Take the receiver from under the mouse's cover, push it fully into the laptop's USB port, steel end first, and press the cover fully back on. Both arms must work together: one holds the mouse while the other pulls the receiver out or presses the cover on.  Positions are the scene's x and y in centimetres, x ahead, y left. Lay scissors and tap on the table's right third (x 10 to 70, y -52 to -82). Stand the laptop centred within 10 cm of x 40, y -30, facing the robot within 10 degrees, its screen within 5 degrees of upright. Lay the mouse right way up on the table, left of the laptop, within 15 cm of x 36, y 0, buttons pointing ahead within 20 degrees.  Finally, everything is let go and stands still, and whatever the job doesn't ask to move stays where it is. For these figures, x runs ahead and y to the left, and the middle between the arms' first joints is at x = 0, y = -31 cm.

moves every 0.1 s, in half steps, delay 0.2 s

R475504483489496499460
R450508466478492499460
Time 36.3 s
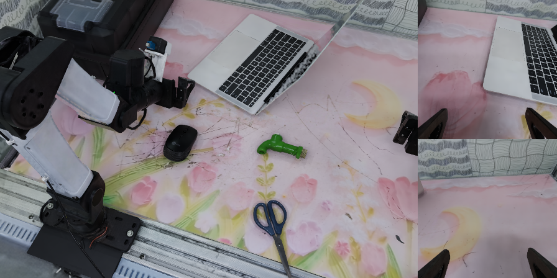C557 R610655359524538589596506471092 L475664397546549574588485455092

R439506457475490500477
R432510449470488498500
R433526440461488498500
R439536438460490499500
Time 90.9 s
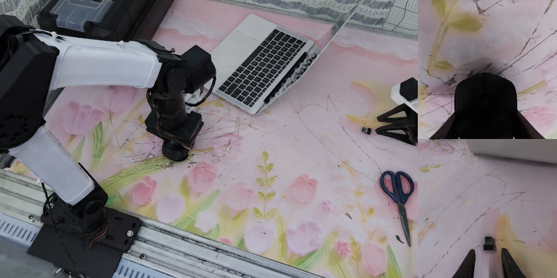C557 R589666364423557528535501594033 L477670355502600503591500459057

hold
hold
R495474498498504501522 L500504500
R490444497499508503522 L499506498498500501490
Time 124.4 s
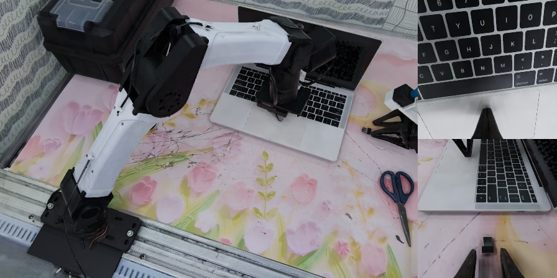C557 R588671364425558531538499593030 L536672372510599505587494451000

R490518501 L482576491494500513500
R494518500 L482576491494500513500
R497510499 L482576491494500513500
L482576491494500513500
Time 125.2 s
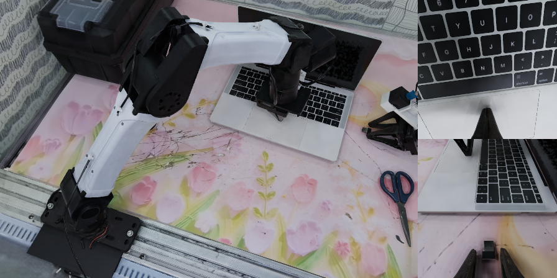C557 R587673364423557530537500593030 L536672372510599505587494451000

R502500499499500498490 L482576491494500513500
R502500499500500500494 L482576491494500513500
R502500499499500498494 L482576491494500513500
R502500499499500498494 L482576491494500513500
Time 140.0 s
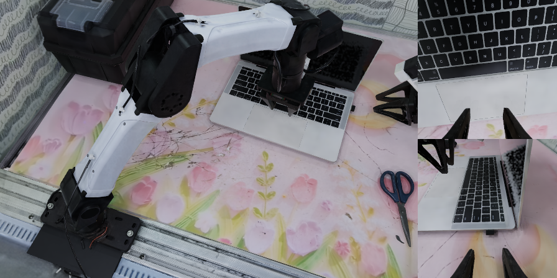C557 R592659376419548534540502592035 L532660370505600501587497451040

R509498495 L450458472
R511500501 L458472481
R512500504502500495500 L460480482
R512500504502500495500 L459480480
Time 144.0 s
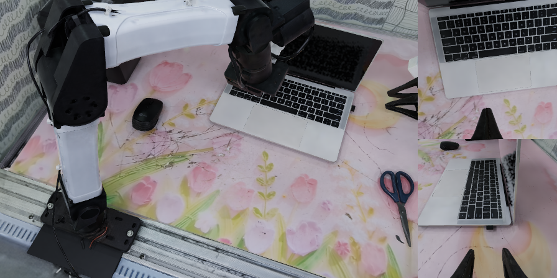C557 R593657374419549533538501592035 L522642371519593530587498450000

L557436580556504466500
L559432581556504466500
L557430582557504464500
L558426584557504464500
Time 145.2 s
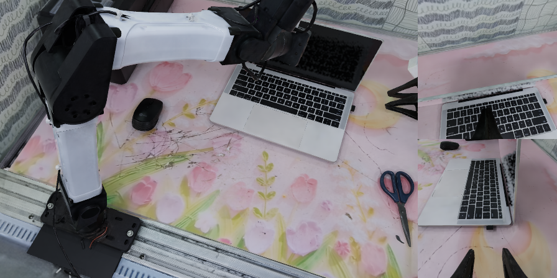C557 R593657374419549533538501592035 L539631398543557570584502446000

L528472545508502491500
L524476540508502491500
L520476535508502491500
L520476535508504491500
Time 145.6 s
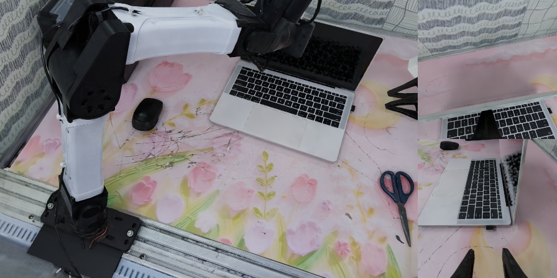C557 R593657374419549533538501592035 L541630402543556571585502447000

L522476539508504491500
L523476543508502491500
L522476541507502489500
L518478534507502489500
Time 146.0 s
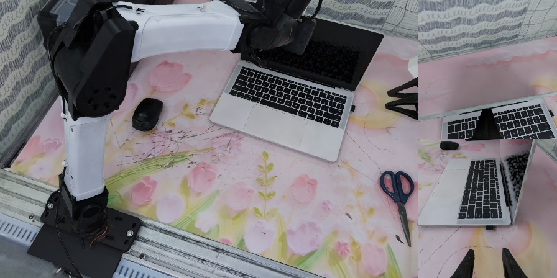C557 R593657374419549533538501592035 L542630404543556570584503446000

L516478528507502489500
L515478526508502491500
L515478526508502491500
L515478526508502491500
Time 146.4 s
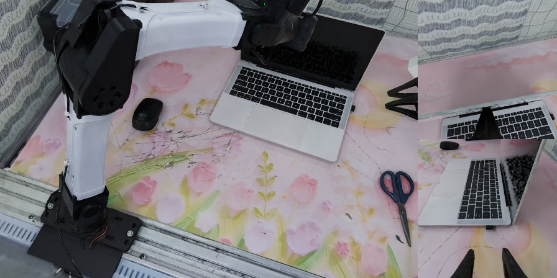C557 R593657374419549533538501592035 L543630405543557570584502446000

L515478526508502491500
L514478523508502491500
L512480517508502491500
L508480510506500492500
L506482506506500494500
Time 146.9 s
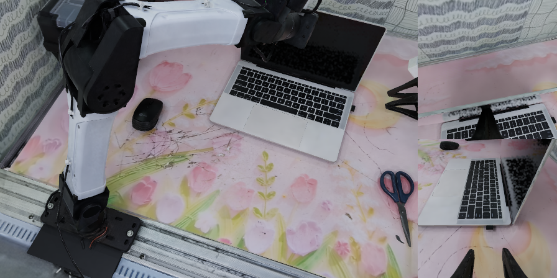C557 R593657374419549533538501592035 L544629407545555570584502445000

L503488503
L501492502
hold
L497502499
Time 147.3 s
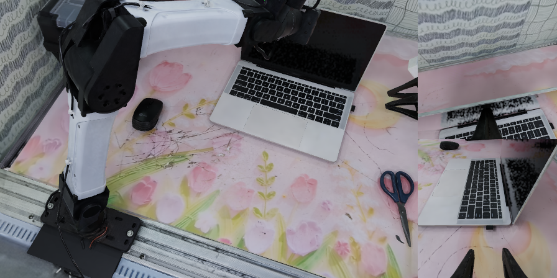C557 R593657374419549533538501592035 L545627408547552572584501445000

L496502499
L496502499
L496502499
L496502499
L496502499
L496502499
L496502499
L496502499
L496502499
L497502499
L497502499
L482502472498500501540
L467502446498500501540
L467502448498500501525
L462490443
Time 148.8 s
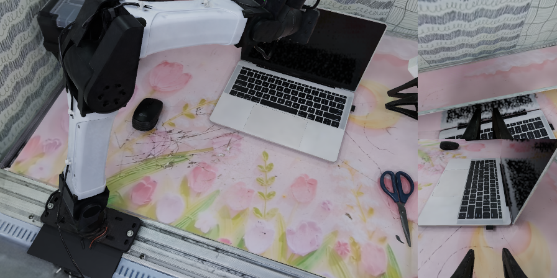C557 R593657374419549533539501592035 L543629407545553572584502446040

L462486437
L450498428
L466498444
L474494454
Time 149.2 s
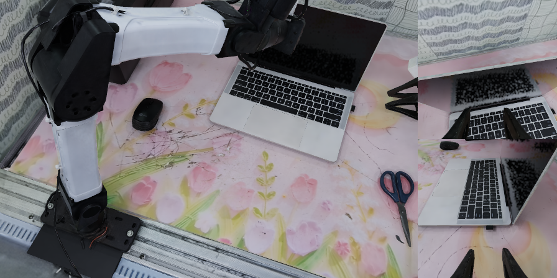C557 R593657374419549533539501592035 L534628399544553572584503446040

L478500459
L474508454
L479504456
L485500463
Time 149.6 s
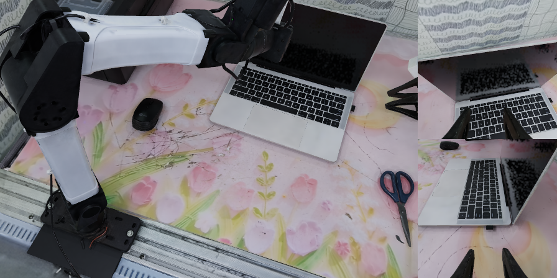C557 R593657374419549533539501592035 L529627395545552573584503446040

L488502466
L489506468
L489508468
L490508470
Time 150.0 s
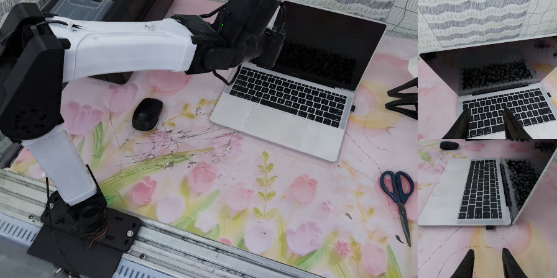C557 R593657374419549533539501592035 L526626392545552573584502446040

L490508470
L493508473
L499508477
L502508480
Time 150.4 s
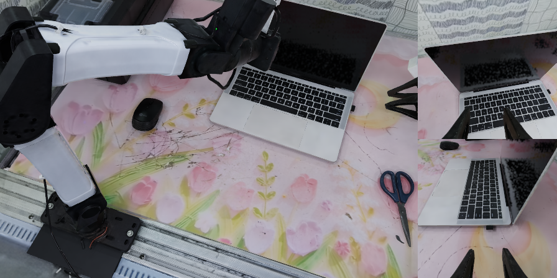C557 R593657374419549533539501592035 L524626390545552573584502447040

L504510480
L504508480
L504510480
L501508485
L501502491
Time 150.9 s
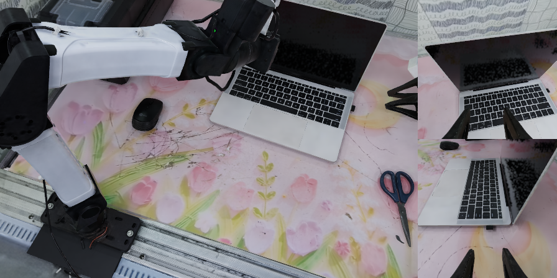C557 R593657374419549533539501592035 L524626388545552572584502446040

hold
hold
hold
hold
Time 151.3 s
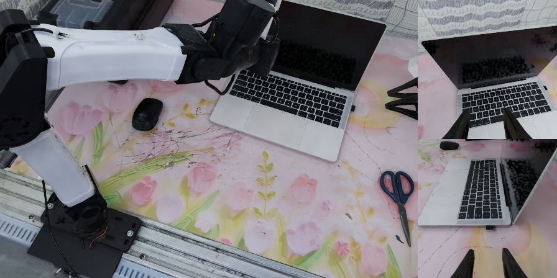C557 R593657374419549533539501592035 L524626387546552572584501446040

hold
hold
hold
hold
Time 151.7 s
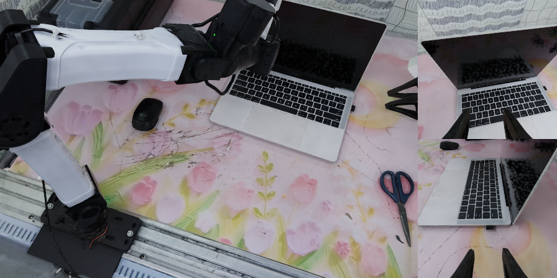C557 R593657374419549533539501592035 L524626387546552572584501446040

hold
hold
hold
hold
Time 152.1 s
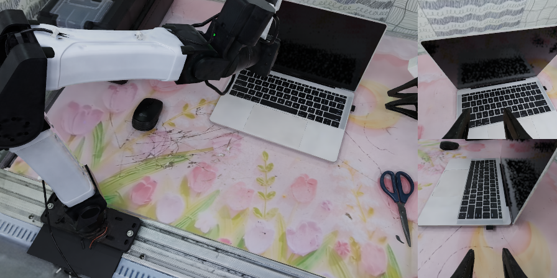C557 R593657374419549533539501592035 L524626387546552572584501446040

hold
hold
hold
hold
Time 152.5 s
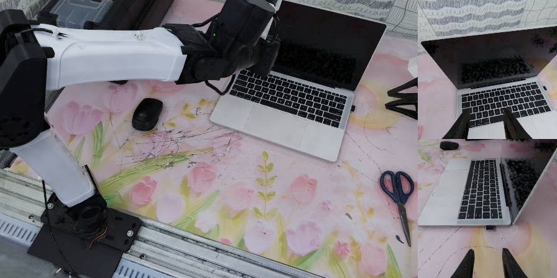C557 R593657374419549533539501592035 L524626387546552572584501446040

done
